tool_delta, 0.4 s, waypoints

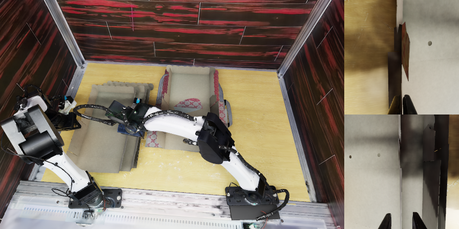R -183 781 429, -29 89 37, 94 33 -6, 25. L -429 821 464, 31 93 21, 95 -31 -3, 2. Camera 889, -1 84 54, 100 1 0

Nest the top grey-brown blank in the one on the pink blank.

R505500526501500499502 L500500500500500500498
